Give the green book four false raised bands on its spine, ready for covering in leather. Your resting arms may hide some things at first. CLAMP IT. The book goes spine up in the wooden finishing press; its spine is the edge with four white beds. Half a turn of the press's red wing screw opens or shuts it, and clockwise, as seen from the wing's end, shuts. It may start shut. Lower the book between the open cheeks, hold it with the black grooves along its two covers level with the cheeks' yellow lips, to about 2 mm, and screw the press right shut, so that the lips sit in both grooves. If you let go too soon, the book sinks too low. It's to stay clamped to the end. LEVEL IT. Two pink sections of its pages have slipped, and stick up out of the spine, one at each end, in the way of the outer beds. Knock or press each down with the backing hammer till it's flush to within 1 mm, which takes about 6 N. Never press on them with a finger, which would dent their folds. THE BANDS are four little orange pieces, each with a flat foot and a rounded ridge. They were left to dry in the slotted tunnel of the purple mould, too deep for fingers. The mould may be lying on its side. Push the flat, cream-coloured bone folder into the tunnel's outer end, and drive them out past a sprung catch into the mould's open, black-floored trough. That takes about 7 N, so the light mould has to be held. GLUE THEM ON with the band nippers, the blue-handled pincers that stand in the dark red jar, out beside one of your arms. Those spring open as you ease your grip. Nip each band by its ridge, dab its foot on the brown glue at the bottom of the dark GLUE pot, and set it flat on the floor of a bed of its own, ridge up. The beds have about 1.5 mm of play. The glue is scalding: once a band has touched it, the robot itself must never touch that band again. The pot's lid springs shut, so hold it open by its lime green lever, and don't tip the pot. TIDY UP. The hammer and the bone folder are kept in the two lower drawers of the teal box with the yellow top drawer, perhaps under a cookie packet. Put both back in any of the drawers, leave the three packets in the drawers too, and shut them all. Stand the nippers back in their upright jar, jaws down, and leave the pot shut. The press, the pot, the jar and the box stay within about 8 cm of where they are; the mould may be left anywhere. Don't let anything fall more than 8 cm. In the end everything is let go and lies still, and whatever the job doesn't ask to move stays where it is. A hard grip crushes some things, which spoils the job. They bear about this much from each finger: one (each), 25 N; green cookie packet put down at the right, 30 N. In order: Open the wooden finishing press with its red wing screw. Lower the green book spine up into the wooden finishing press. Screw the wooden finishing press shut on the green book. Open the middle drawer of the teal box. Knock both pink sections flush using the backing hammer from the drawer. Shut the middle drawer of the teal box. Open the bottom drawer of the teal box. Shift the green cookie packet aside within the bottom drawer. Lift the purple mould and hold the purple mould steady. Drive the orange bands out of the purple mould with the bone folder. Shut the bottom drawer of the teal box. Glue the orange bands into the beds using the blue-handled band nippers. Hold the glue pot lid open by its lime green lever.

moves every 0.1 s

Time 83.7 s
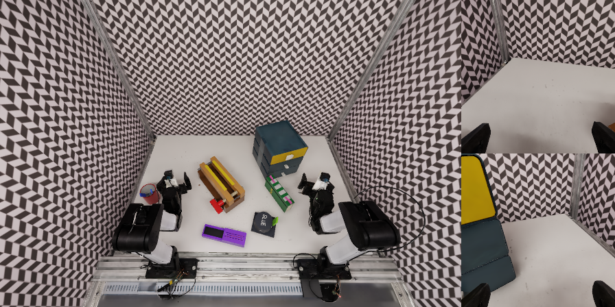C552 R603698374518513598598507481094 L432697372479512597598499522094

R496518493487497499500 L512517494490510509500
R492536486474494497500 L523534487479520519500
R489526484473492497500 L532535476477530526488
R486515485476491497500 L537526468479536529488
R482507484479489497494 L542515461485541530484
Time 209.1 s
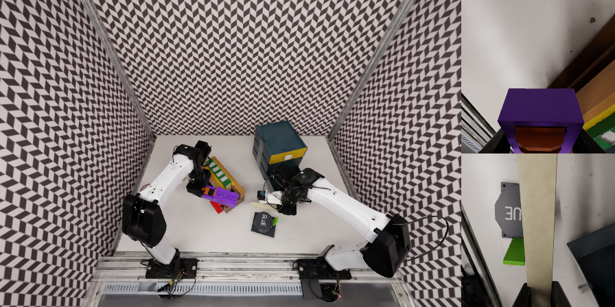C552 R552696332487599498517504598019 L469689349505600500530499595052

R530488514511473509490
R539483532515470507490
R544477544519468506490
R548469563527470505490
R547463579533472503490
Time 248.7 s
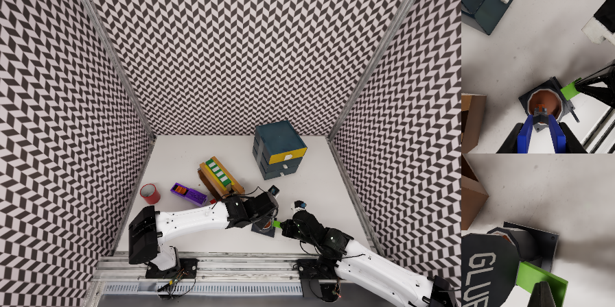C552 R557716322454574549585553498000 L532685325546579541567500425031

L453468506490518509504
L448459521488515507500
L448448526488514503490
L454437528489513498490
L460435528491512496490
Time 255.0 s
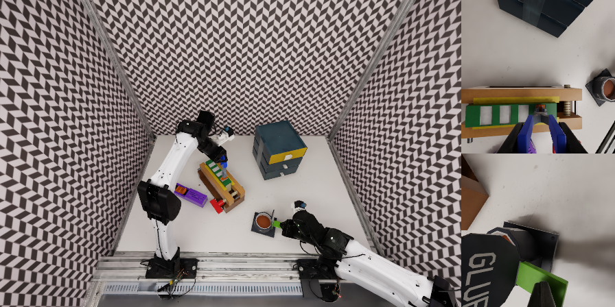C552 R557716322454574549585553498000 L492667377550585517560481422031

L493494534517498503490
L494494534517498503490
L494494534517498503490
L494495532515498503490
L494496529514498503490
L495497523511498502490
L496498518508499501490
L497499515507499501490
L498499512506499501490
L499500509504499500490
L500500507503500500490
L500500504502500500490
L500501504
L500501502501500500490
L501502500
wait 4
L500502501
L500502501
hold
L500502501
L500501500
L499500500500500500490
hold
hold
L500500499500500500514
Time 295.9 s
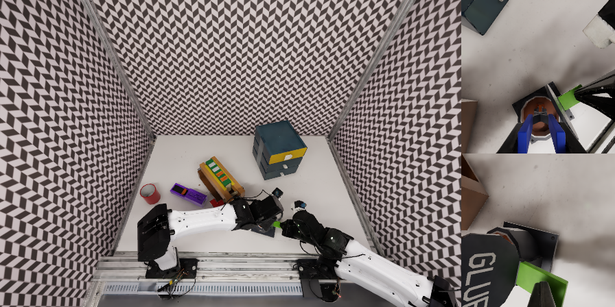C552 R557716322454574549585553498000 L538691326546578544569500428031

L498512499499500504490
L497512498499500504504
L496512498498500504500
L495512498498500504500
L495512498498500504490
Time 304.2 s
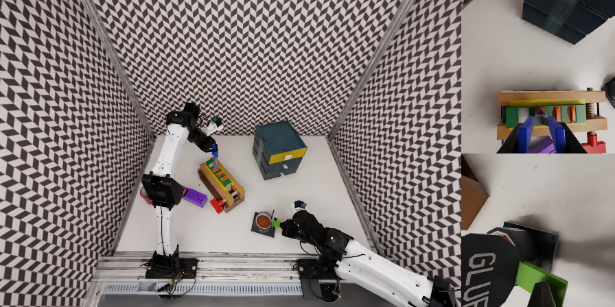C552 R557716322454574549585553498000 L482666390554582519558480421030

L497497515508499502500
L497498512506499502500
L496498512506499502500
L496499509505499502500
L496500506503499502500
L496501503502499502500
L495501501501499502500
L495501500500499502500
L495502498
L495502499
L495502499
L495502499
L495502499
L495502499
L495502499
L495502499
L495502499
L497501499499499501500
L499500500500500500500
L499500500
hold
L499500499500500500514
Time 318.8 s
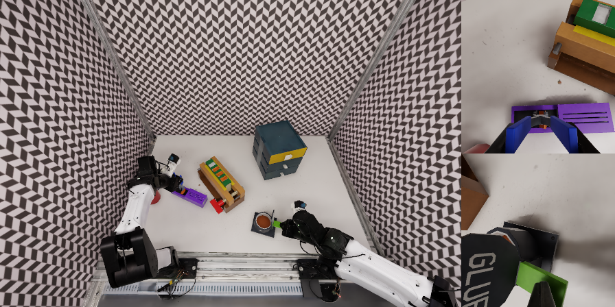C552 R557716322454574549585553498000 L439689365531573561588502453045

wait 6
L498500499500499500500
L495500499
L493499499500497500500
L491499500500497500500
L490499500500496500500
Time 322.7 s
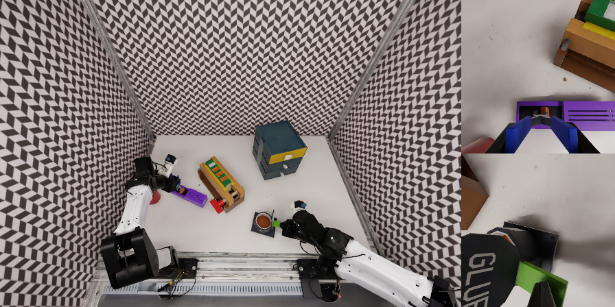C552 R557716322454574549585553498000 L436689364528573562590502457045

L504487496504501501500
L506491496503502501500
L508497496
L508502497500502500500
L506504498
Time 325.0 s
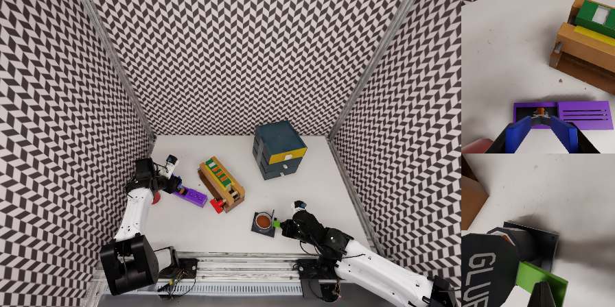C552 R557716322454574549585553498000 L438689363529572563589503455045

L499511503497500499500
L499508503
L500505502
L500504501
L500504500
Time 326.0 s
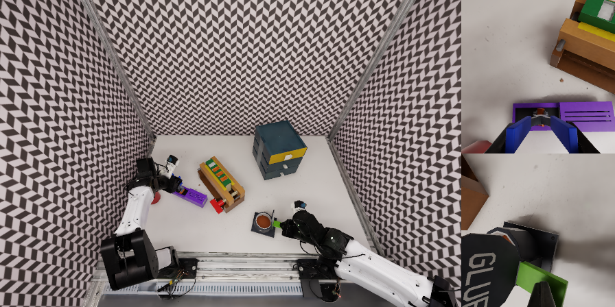C552 R557716322454574549585553498000 L437691364530573562589501455045

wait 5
L499500499
L496500500499499500500
L494500500
L492498500500497500500
L490496500501497500500
L490495501501497500500
L493495501
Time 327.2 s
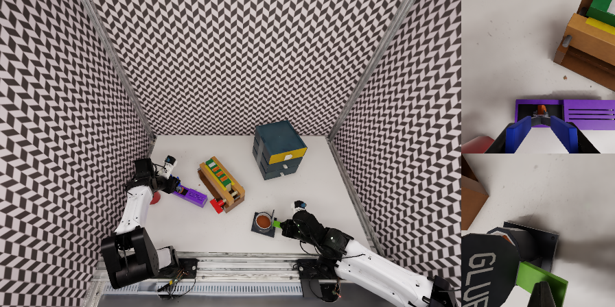C552 R557716322454574549585553498000 L435692364528574561591500458045

L496495501
L497495501
L497495501
L498495501
L498495501
L499495502
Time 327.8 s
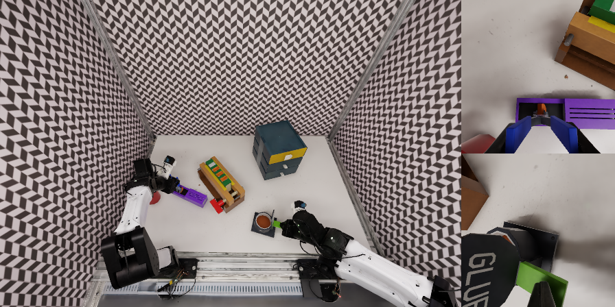C552 R557716322454574549585553498000 L434692363528574561591500459045

L499495502
L499495502
L499496501
L500498501
hold
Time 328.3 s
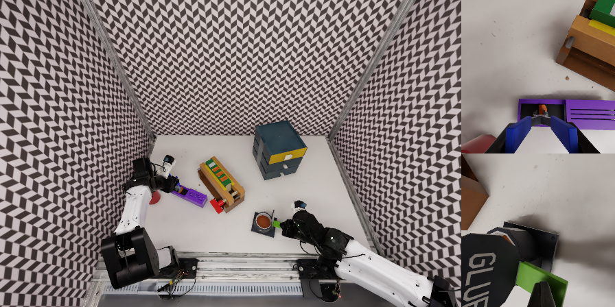C552 R557716322454574549585553498000 L434691364528574562591500459045

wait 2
L498498501
L496497501501499501500
L494497501
L493499500501498501500
L494499500
L496499500
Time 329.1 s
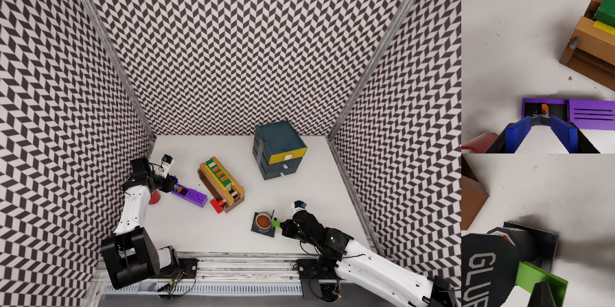C552 R557716322454574549585553498000 L432690364526573563592501461045

L498499500
hold
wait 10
L497501500500499500500
L494501500500498500500
L491501499500497500500
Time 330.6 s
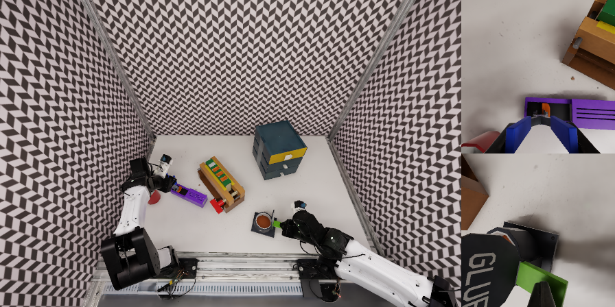C552 R557716322454574549585553498000 L431690364525573564592502462045

L491501499500497500500
L491501499500497500500
L492501499500497500500
L496496502501499500500
L501492505502500501500
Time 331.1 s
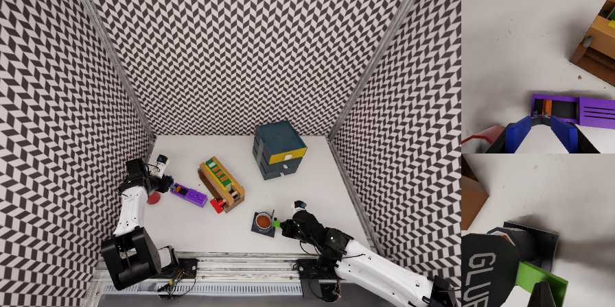C552 R557716322454574549585553498000 L427689364522573565594502465045

L505491504503503500500
L508490503505505500500
L510493500505506499500
L513495498505508498500
L514499496505509497500
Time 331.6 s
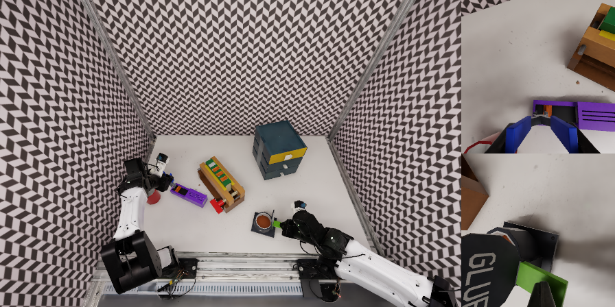C552 R557716322454574549585553498000 L429685364525569568592505461045

L512504496502507497500
L509507496500505497500
L506506498500503498500
L504506498
L504507497
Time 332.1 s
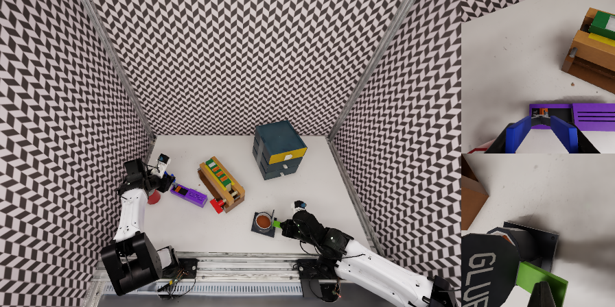C552 R557716322454574549585553498000 L430685364528567569590505457045

L504507497
L503506497
L502502499
hold
hold
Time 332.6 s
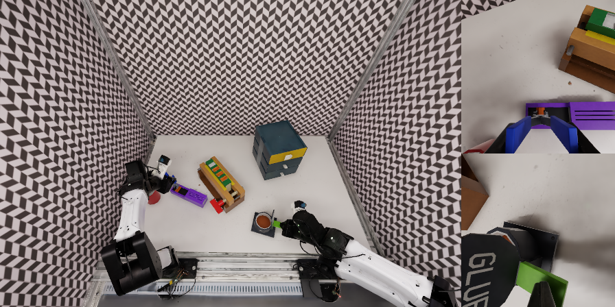C552 R557716322454574549585553498000 L431686363530567568590504457045

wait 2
L499505502498500499500
L498510504497500499500
L497514505496500498500
L496517506495500498500
L496513505496500499500
L498507504
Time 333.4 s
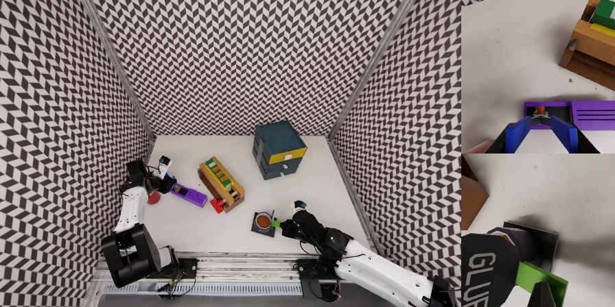C552 R557716322454574549585553498000 L431691364531569565590500456045

L498503503
L498501503
L498501502
L498501502
L498501502499500500479
L499500502500500500479
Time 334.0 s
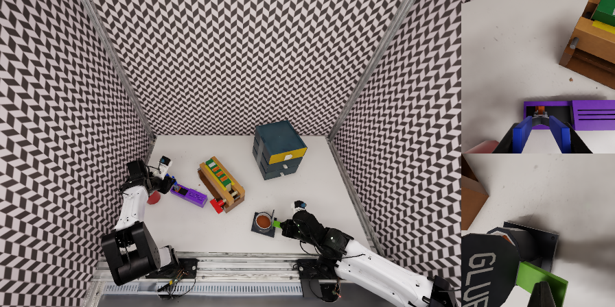C552 R557716322454574549585553498000 L431692365532570564590500456034

L499498502500499500488
L499497501500499500493
L499498501500499500493
L499498501500499500493
hold
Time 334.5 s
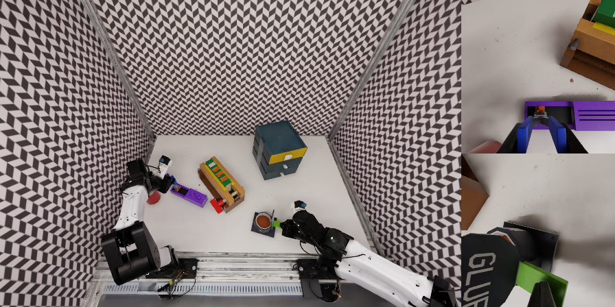C552 R557716322454574549585553498000 L430691365532569565590500456031

hold
L500496498501500500490
L501492496502500501490
L503485488502498501490
L505477481502496501490
L514468470497494501490
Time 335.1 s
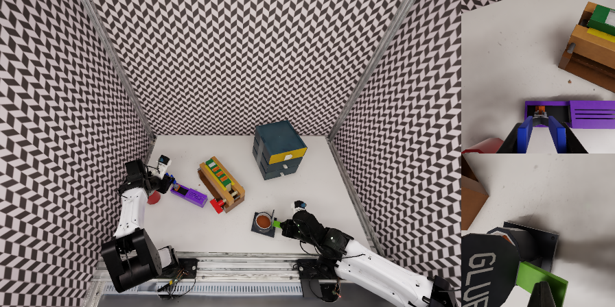C552 R557716322454574549585553498000 L431686363530568567591502458031

L522466463491491500490
L534454467492492500490
L542446472495494500490
L553450476499498500490
L559459477501500499490
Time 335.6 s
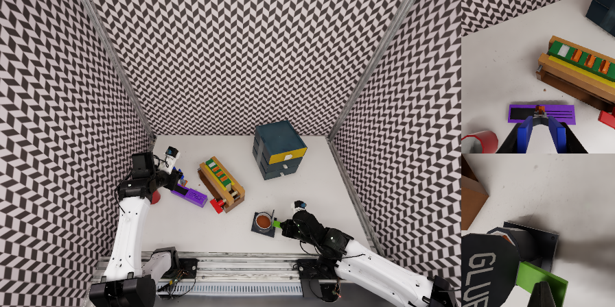C552 R557716322454574549585553498000 L450662355530566569590505456031

L565479474499502498490
L565490474499503497490
L566496474500504497490
L569495476501505496490
L573489479504505493490
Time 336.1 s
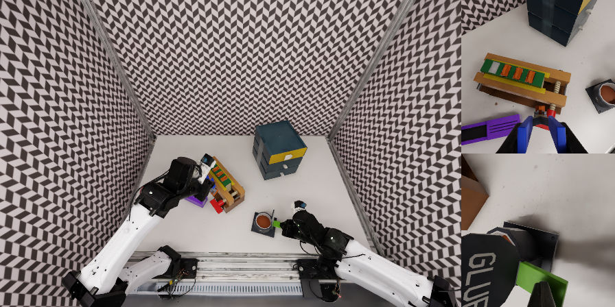C552 R557716322454574549585553498000 L484658341547566559578500437031

L578484484506505491490
L581484488507501487490
L583485490508498483490
L575504486505496484490
L569522481503496486490
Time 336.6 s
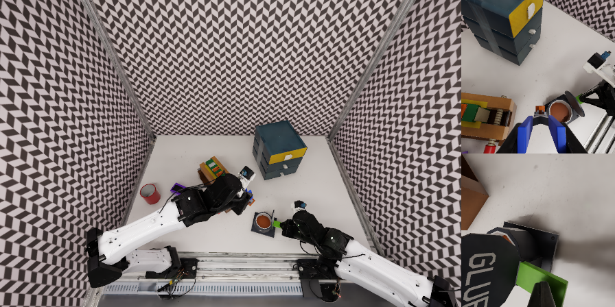C552 R557716322454574549585553498000 L518659329562558553568494427031

L552542480500497495490
L540553481499498502490
L525542493500497504490
L514531500501496504490
L505515506502495501490
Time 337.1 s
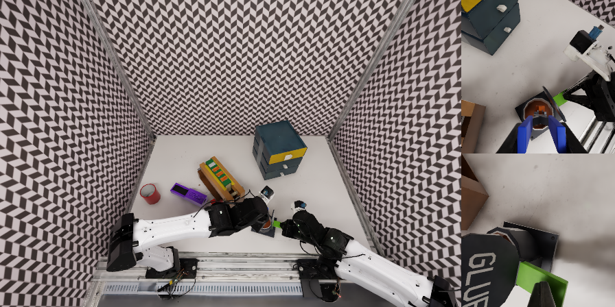C552 R557716322454574549585553498000 L532677323560564548567494426031

L501507505503496500490
L499503503503497499490
L498504503503497500490
L497505502503497500490
L497505502503497501490
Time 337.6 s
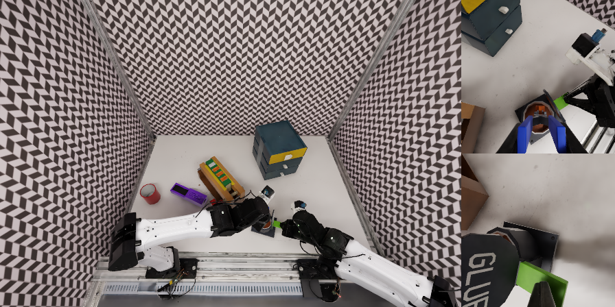C552 R557716322454574549585553498000 L532678323559563550568494427031

L497504501502498501490
L498500501
hold
hold
hold
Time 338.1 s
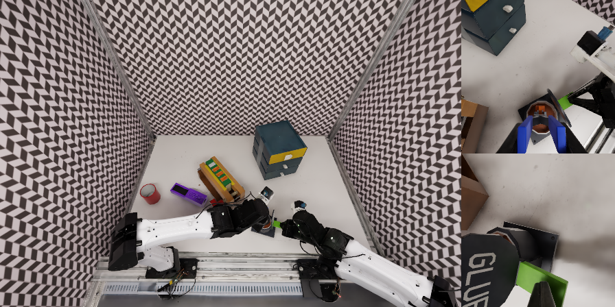C552 R557716322454574549585553498000 L532678324558563552569496428031

hold
hold
L503504499
L506508498500499499490
L507517498499499502490
L508524499499499504490
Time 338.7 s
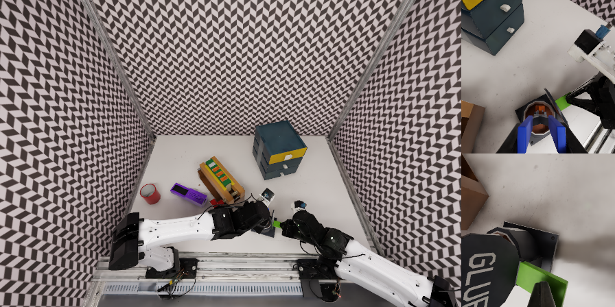C552 R557716322454574549585553498000 L533680323558562552569496428031

L506522501499499505490
L505521502499500505490
L505518502499500504490
L505517502499500504490
L504518502499500504490
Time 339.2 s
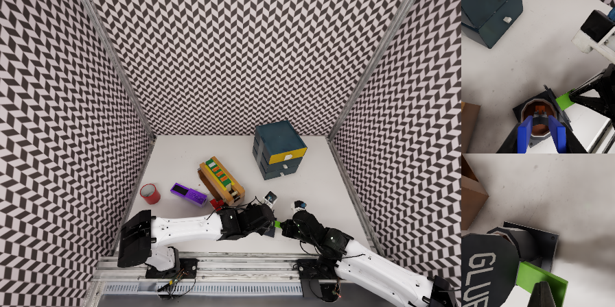C552 R557716322454574549585553498000 L535687323555566552570498428031

L503516502499500504490
L502515502499500504490
L501512502499500503490
L501512501499500504490
L501512501499500504490
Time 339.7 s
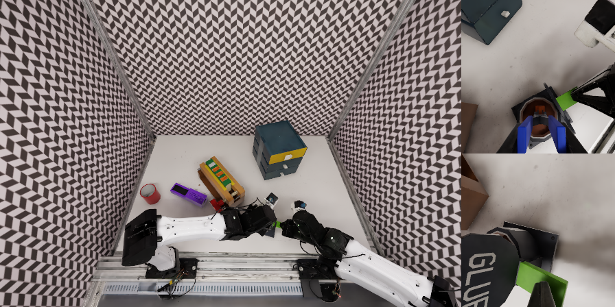C552 R557716322454574549585553498000 L535690323553568551570500428031

L501514502499500504490
L501512502499500504490
L501508501
L500506501
L500505501
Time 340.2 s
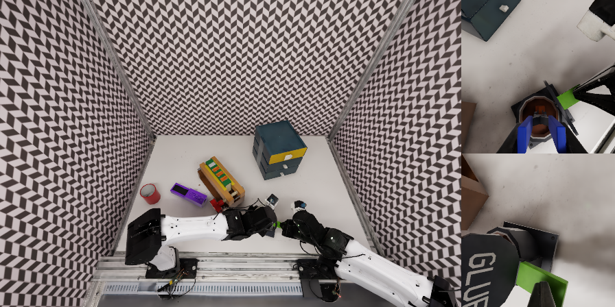C552 R557716322454574549585553498000 L536692323552569551570501428031

L500504501
L500504501
L500504501
L500503501
L500503501
L499503501
L499503500
L499503499
L499503499
L498503499
L498503499
L498503499
L498503499
L498503499
L498503499
L498503499
L498503499
L498503498
L498503499
L498503499
L498503499
L496494498500500499490
L494485497501500496490
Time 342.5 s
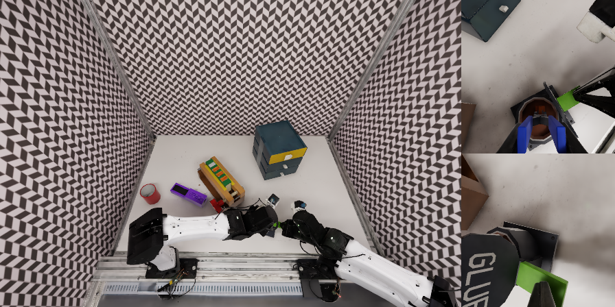C552 R557716322454574549585553498000 L536692323551569551570501428031

L490473496501500494490
L486462496502501491490
R504504496498501498500 L478456494501503494490
R508508493496501496500 L474454493500505496490
R508500495497502496500 L459454494497511503490
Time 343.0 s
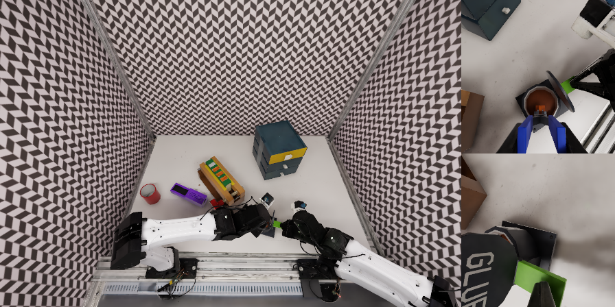C552 R557717321455576548585552497000 L528685320553571547566499425031

R507491498498503497500 L444455497494516511490
R500479503500504499500 L448438513495517505490
R492469509503504501500 L457426523496519499490
R484470511504503502500 L469431543496516496490
R480473513504502503500 L479440556496515496490
